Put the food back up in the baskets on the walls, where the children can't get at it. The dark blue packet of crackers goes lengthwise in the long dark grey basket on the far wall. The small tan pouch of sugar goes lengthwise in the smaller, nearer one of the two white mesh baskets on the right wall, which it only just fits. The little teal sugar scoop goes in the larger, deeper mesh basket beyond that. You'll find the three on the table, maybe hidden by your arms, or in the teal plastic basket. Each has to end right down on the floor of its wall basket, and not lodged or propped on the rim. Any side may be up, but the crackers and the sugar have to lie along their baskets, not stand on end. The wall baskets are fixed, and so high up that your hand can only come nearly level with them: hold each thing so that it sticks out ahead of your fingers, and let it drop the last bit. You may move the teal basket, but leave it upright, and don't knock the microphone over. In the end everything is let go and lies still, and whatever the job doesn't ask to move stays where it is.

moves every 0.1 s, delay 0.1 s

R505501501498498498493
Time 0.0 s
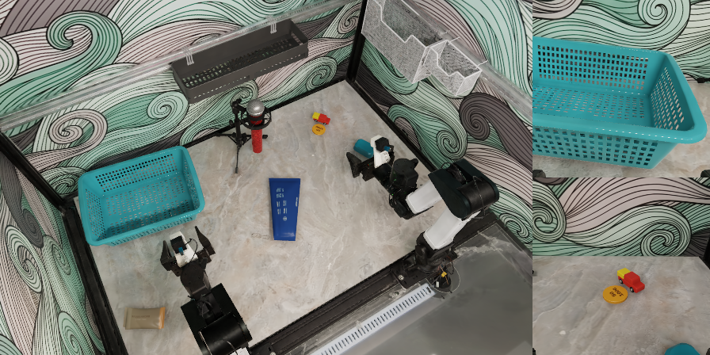C558 R574762442456510589590500544090 L441762369461508592591490539091

R511501502495496496493
R526502505489491490486
R534502506484485485486
R542507507476478480486
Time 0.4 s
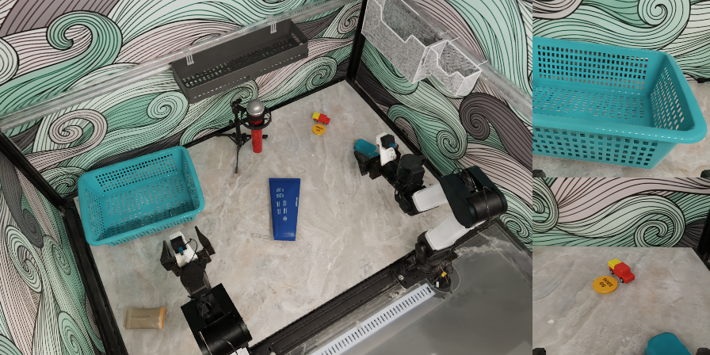C558 R582761444456517588589498545076 L441762369461508592591490539091

R542521501468472476486
R537532491462470476486
R534537482461469478486
R528536477464472482486
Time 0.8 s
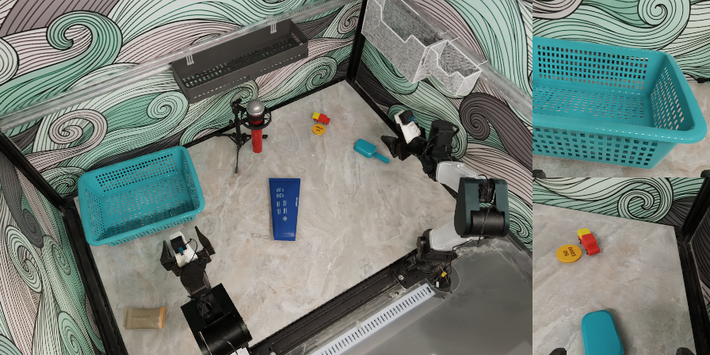C558 R600758453452543577581489557055 L441762369461508592591490539091

R524529475468475486489
R512522472476480491495
R504516473482484496500
R498510476488489499500
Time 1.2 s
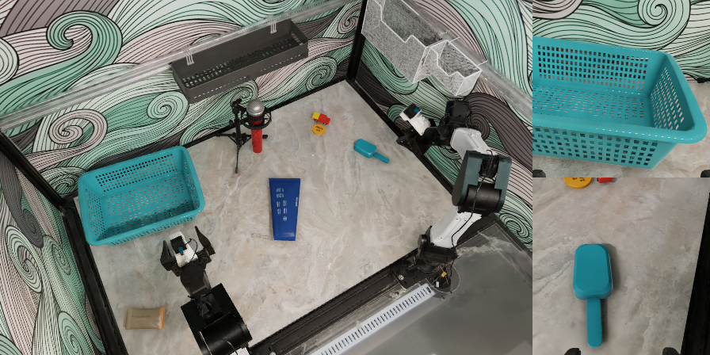C558 R610765452450568553568494573042 L441762369461508592591490539091

R497505484492493501500
R496501489495496502500
R496499494497497502500
R497498496498498502500
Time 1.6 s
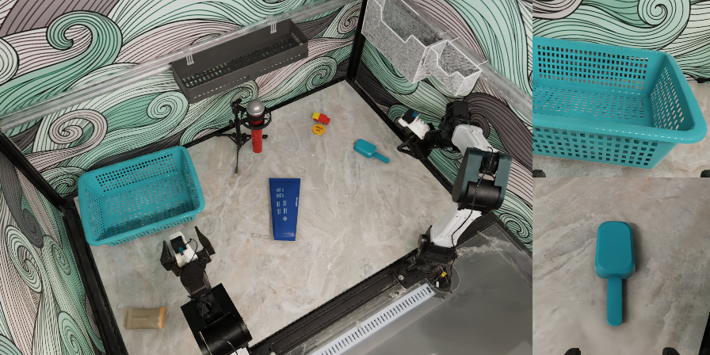C558 R610768448448573544563498577042 L441762369461508592591490539091

R497497497499498502500
R498497498499499502500
R498498499
hold
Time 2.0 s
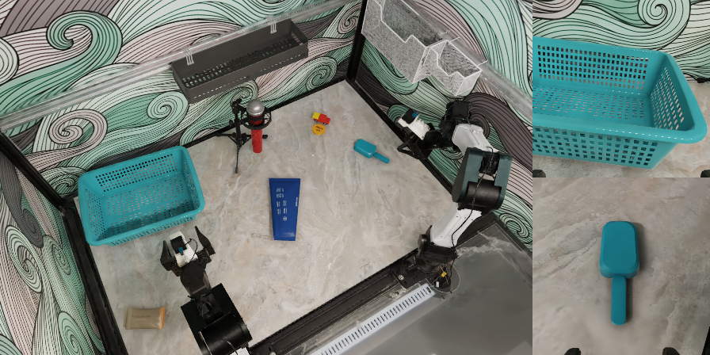C558 R609767447447573543562499578042 L441762369461508592591490539091

hold
hold
hold
hold
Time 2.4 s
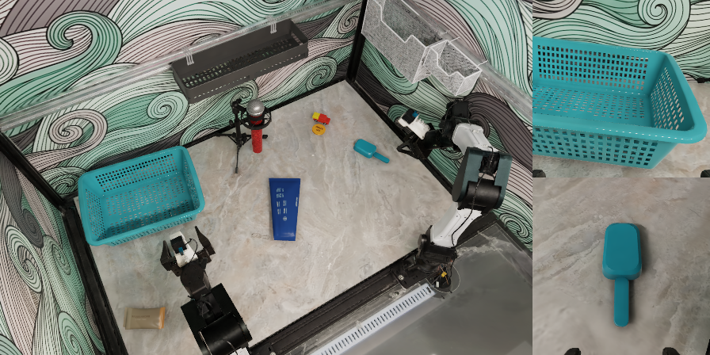C558 R609767447446573542562500578042 L441762369461508592591490539091

R498507502
R496514503
R492527506
R488540506
R486544507
R487541509
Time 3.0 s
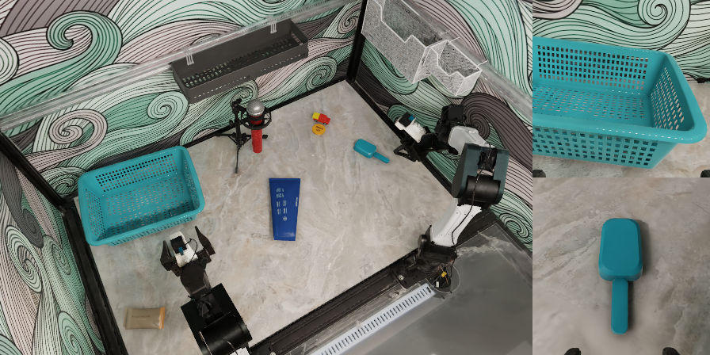C558 R607774448445572542562502579042 L441762369461508592591490539091

R489534513502503499500
R490531513503503498500
R489528513502503498500
R490525512502503498500
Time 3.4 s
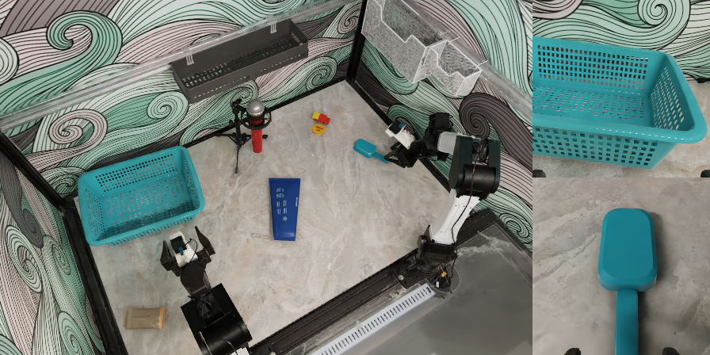C558 R603785451444572541561503579042 L441762369461508592591490539091

R494519510501503498500
R495516507501503497500
R495515506500503497500
R494514504500502497500
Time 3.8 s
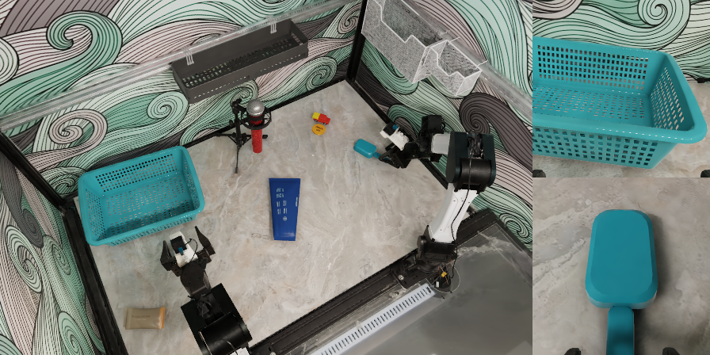C558 R600790454444571542562501579042 L441762369461508592591490539091

R494515503499502498500
R497513502499502498500
R497512502499503498500
R496511502500502497500
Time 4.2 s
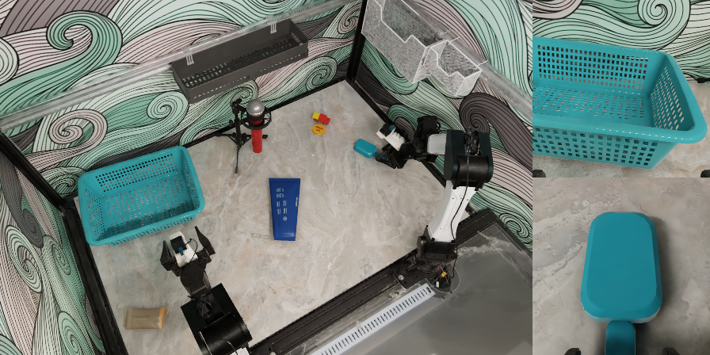C558 R598792455444571542562502579042 L441762369461508592591490539091

R495511503500502497500
R497511501500502497500
R499509500499502498500
R501507499499503498500
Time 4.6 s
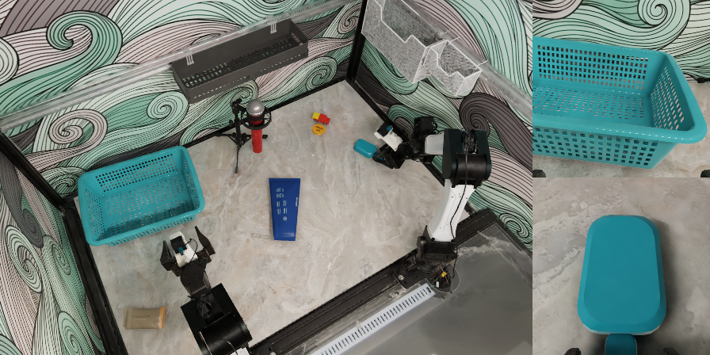C558 R597794456444571543561501579042 L441762369461508592591490539091

R501507499499502498500
R501507499499502498500
R501507498499502498500
R500506498
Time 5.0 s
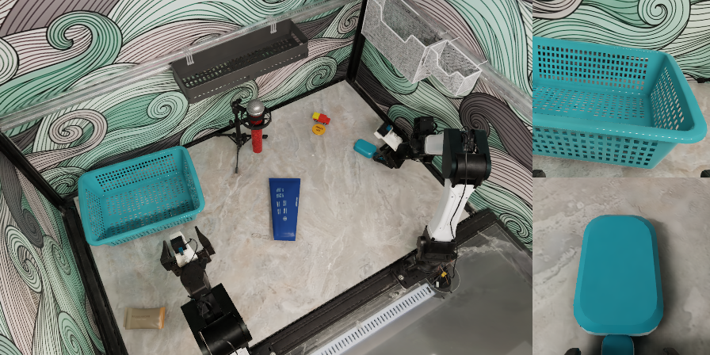C558 R597794457445571543562501578042 L441762369461508592591490539091

R500505498
R500503499
hold
hold
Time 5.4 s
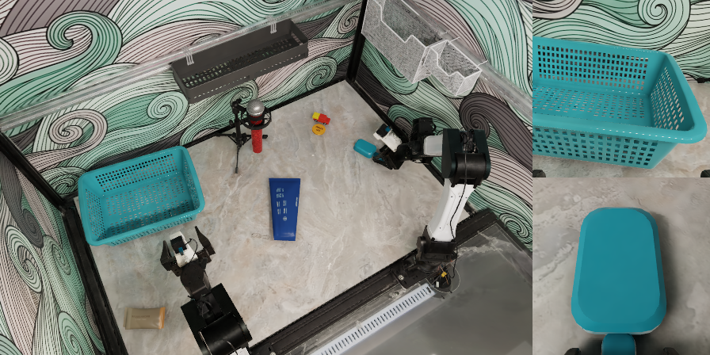C558 R597795456446572543563500578042 L441762369461508592591490539091

hold
hold
R500500498499500500493
R500500498499500500493
R500500498499500500486
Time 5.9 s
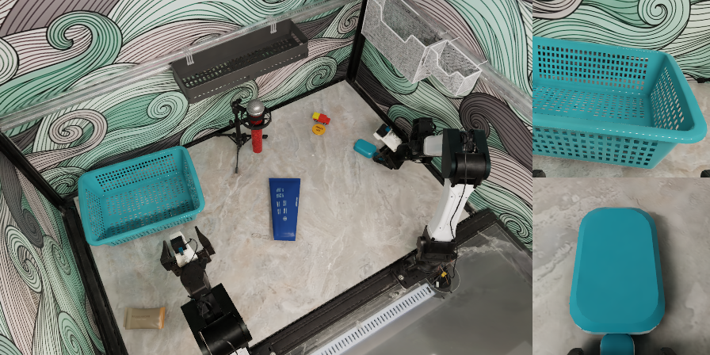C558 R597795457446572544563500578038 L441762369461508592591490539091

R500500498499500500486
R500500498499500500486
R500500498499500500486
R500500498499500500487
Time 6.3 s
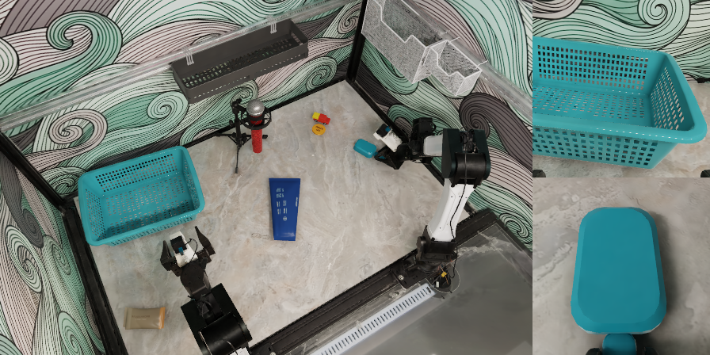C558 R597795457446572544563500578019 L441762369461508592591490539091

R500500499500500500489
R500500499500500500493
R500500499500500500493
R504495495500500500493 L499501495499497498493
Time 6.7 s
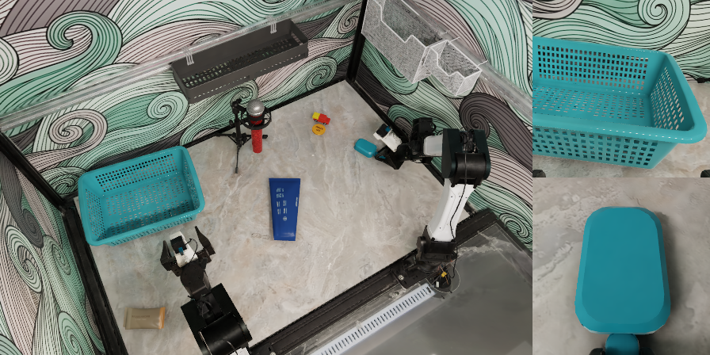C558 R597795457446572544563500578017 L441762369461508592591490539091

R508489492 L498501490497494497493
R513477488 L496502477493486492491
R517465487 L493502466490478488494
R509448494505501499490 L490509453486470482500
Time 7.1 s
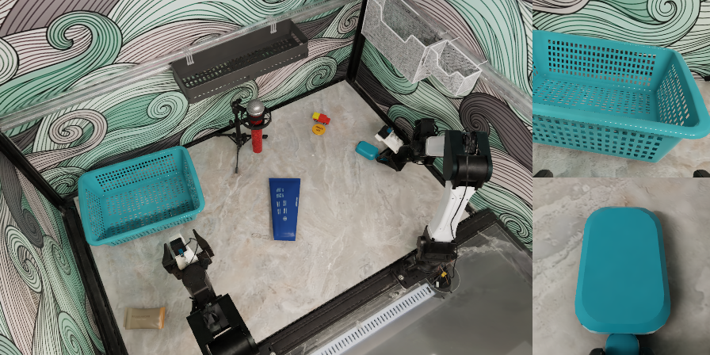C558 R599794453447574541564503577017 L441761365456511589588489545081

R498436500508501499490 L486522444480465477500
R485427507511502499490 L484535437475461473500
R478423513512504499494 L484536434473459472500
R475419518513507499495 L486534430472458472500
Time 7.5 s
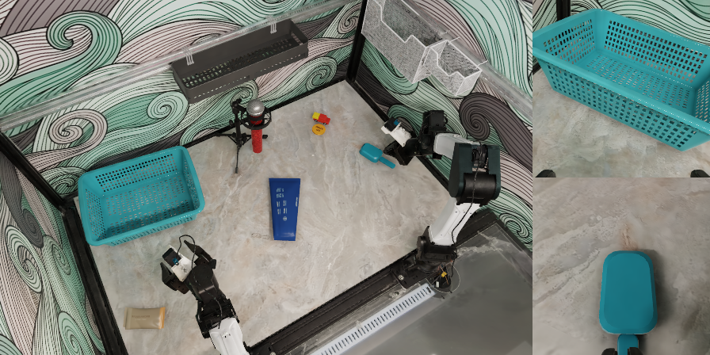C558 R598777451449573546565498576002 L438758352435528571568481570080

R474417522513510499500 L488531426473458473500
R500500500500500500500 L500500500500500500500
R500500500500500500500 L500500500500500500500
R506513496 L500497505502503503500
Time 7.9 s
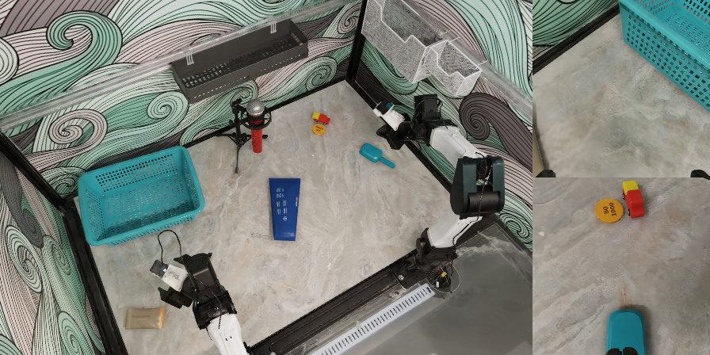C558 R591763453450570551566492574000 L435763342428550548546483587080

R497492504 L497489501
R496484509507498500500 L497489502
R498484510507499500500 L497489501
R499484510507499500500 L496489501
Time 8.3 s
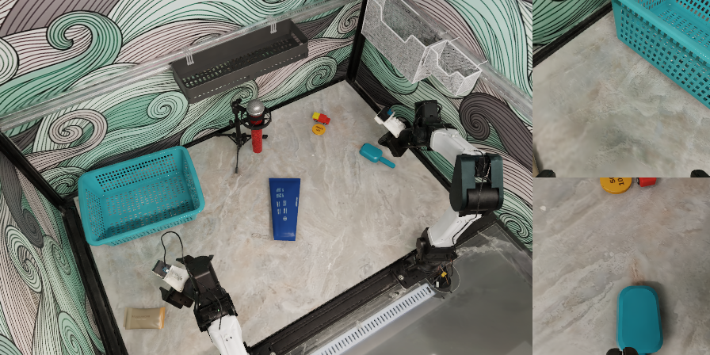C558 R592768451451573547567497574000 L435764342429550549547483586080

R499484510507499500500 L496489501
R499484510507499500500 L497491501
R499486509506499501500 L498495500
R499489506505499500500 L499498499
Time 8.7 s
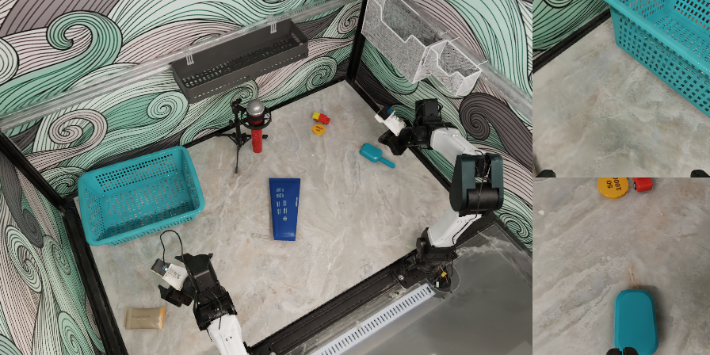C558 R592766452451572549567495574000 L435762343428549549547482587080

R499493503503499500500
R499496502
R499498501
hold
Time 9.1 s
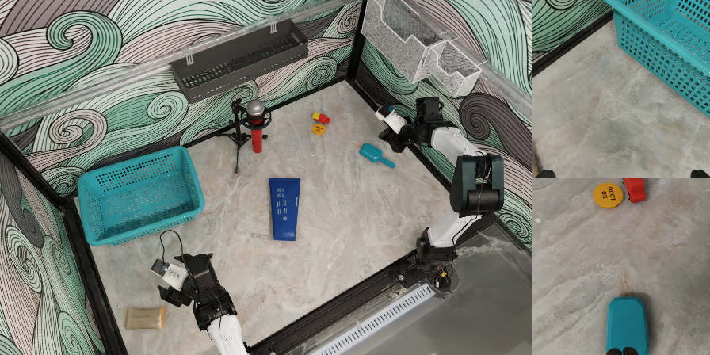C558 R592764453451570551566492574000 L435762342427548549546483587080

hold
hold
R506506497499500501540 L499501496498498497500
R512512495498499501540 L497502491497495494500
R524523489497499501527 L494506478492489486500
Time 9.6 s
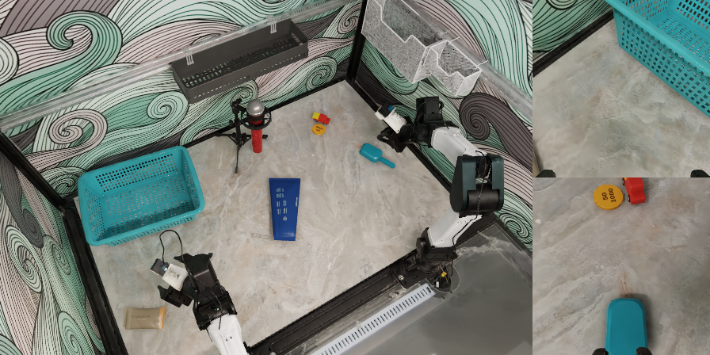C558 R592763453450570551566492575026 L434761342427549548546483587080

R534534484495498501500 L491513465487483479500
R534544481493498501500 L491521455482478473500
R528546481493496502500 L495529449479477468500
R517548484493495502500 L501532451480480469500
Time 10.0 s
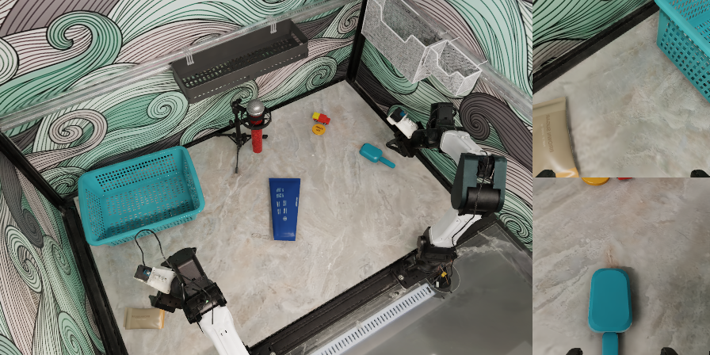C558 R603769451451570551566492574041 L428758334428563530526484595080

R511547486494495502500 L505531455482483471500
R503543492495496502500 L510525466487488477500
R498540495496497502500 L510518477491492482500
R493537499496499502500 L511514486494496488500
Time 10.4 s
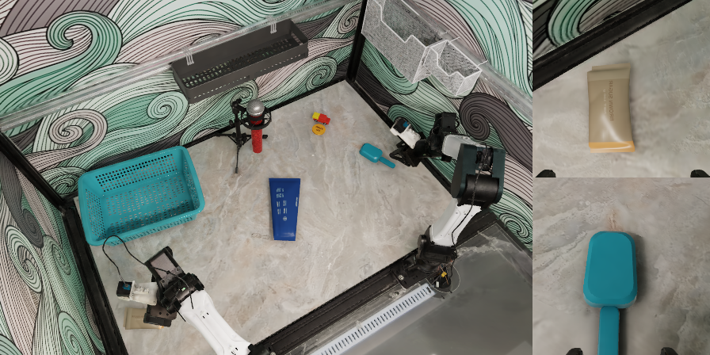C558 R606780450449572547564495577041 L425764323441581505505497600080

R490535500496500502500 L510511491496498491500
R487533501496500502500 L508509494498499494500
R486532501496501502500 L506508496498499495500
R489530500495502502500 L505508497499499495500
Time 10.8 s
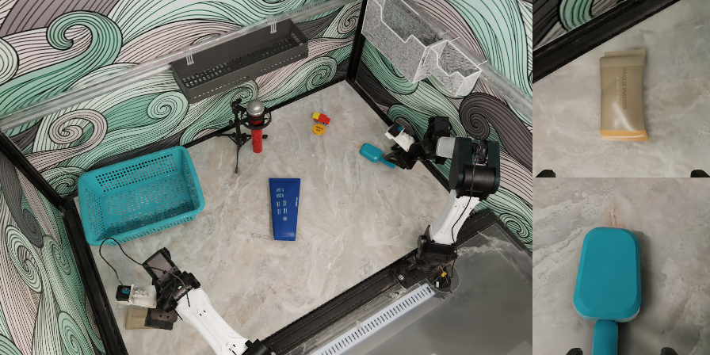C558 R604787452447571547562494578041 L426765321446584502503500600080

R492528499494503501500 L504507497499499496500
R497523497494503501500 L503506498499500496500
R500520494494503500500 L502504499
R502517492494503500500 L502503499
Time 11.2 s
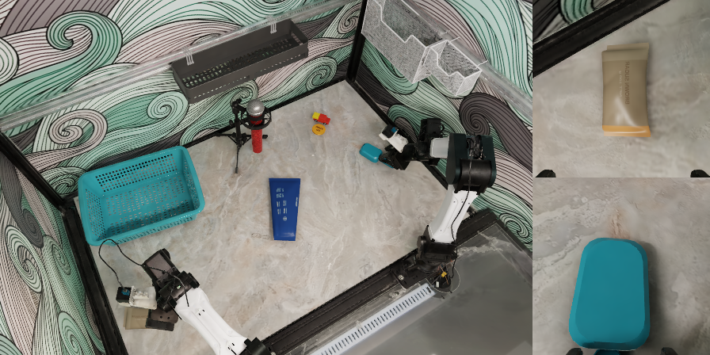C558 R600790454446570547561494579041 L427767320448586501502500600080

R502517491493503500500
R502517490493503500500
R502518490493503500500
R502516490493503500500
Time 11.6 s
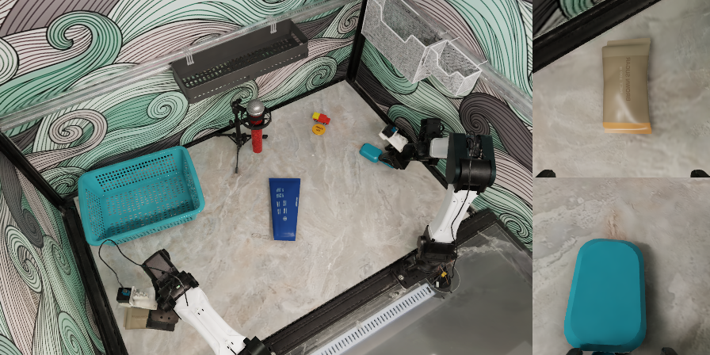C558 R601791455446570547562494578041 L428767320450586501502501600080

R501512492495502500500
R501505496
R500502498
hold
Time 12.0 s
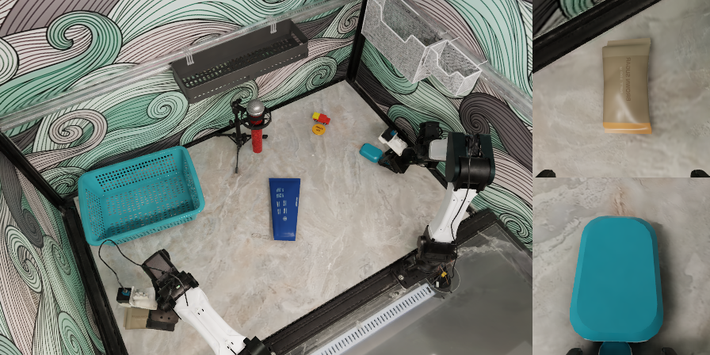C558 R601795452447572545563498577041 L428767320450586501502501600080

hold
R500502499499500500500
R501503499498500500500
R501505499
R501505499497500500500
R502504499
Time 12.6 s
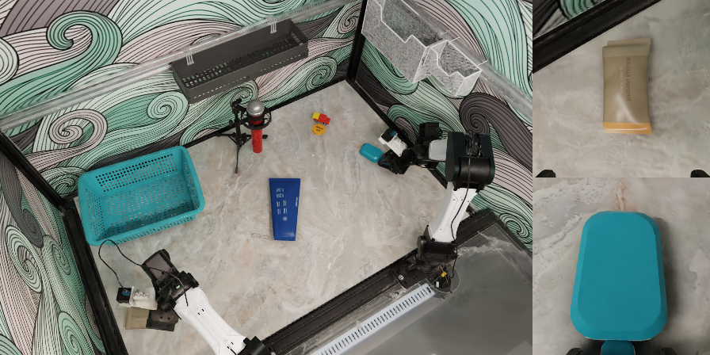C558 R601795452447573544564499577041 L428767320450586501502501600080

R501503500
R501503499498500500493
R501504499498500500493
R502503500498500500486
R502503500498500499486
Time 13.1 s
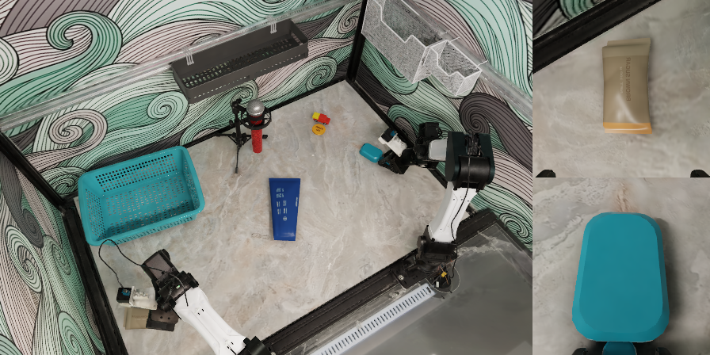C558 R601795452447572544563500577033 L428767320450586501502501600080

R501503499498500499486
R501503497498500499486
R502503497498500499488
R501503497499500499489
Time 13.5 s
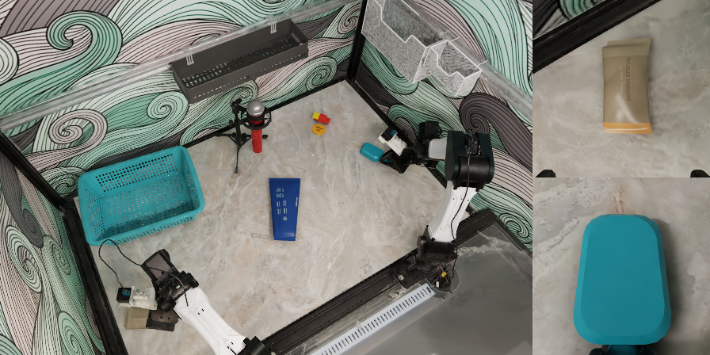C558 R601795453447572544563500577018 L428767320450586501502501600080

R501502498499500499493
R501502498499500499493
R501502498499500499493
R500502498
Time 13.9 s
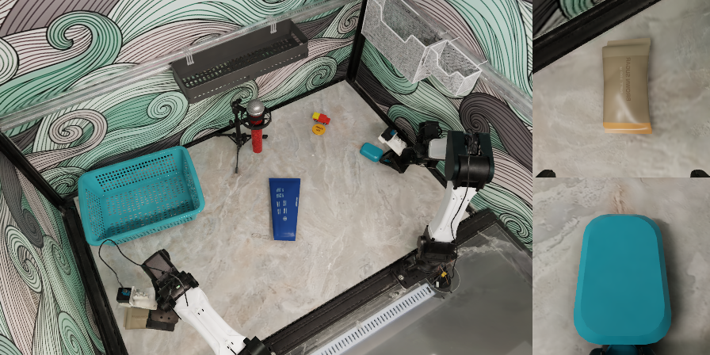C558 R601795453447572544563500577017 L428767320450586501502501600080

R500502498
R501502498
R501502498
R500502498
R500502498
R500502498
R500502498
R500502498
R500502498
R500501498
R500501498
R500494498
R500486498
R496468499500501500490
R493450500
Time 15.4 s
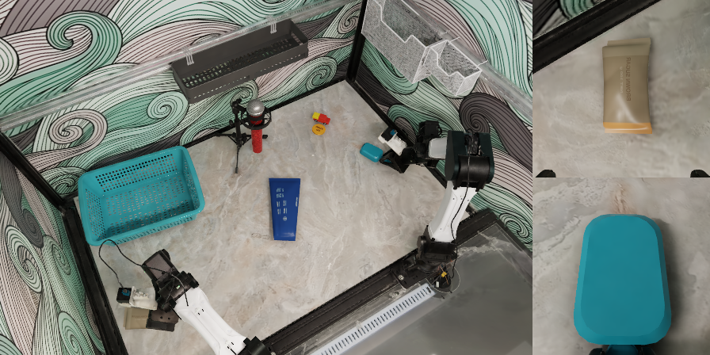C558 R601795452447574542563501577018 L428767320450586501502501600080

R486428505506502501490
R479409514512503502490
R474394521518505503490
R472388522519506504490
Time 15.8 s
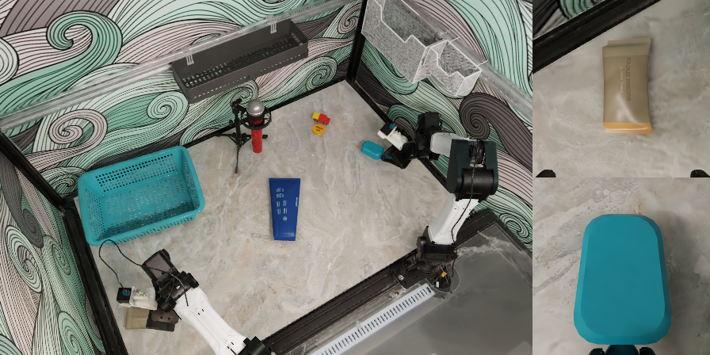C558 R598782449452578540565502576018 L428767320450586501502501600080

R472387522520508505490
R474386522520510506490
R478385523521511507490
R482381524523511508490
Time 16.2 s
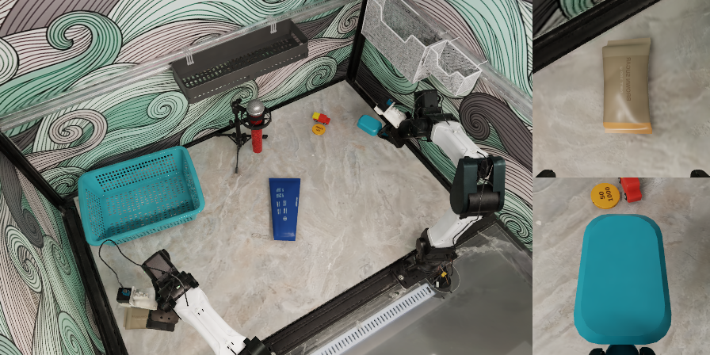C558 R591756454456574551569492571018 L428767320450586501502501600080

R487378526524511509490
R491376527525511510490
R496376529526510511490
R500381531526510511490
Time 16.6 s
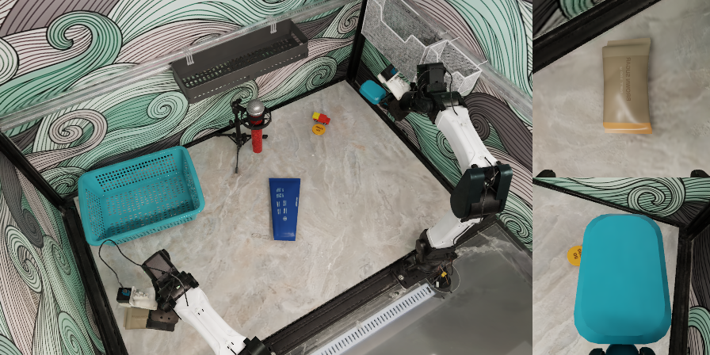C558 R588726462462563567577482561018 L428767320450586501502501600080

R505390534525509512490
R510393534525509512490
R517397535526508513490
R524400534527507514490
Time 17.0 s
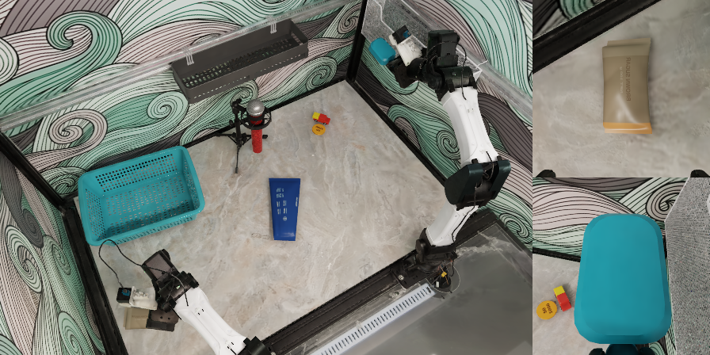C558 R591701474467549580584477549018 L428767320450586501502501600080

R524411528525505513490
R520419522523503512490
R509432512520499510490
R502440504518497508490
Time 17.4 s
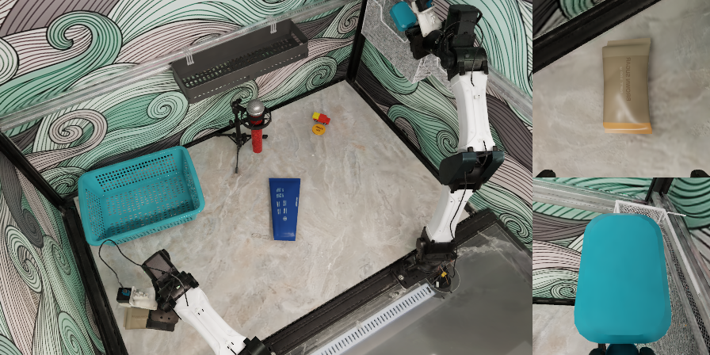C558 R601685486474536590591477536018 L428767320450586501502501600080

R496449496516496507490
R493453493515495506490
R492455491515495505490
R493454491516495505490
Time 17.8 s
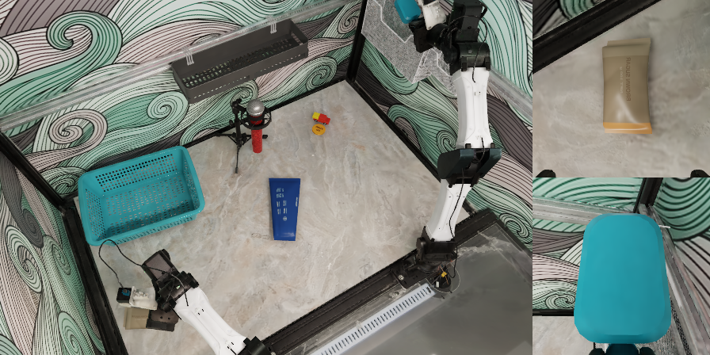C558 R603682488474534591592479534018 L428767320450586501502501600080

R493454492516495504490
R493454492516495504490
R494455492516496504490
R496457493515497503490
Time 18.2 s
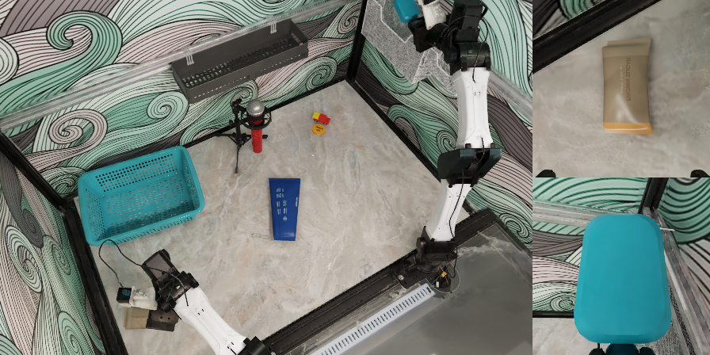C558 R602681488471532590591481536018 L428767320450586501502501600080

R498462493513498502490
R499470494511499501490
R500481496507500500490
R500493500503501499490
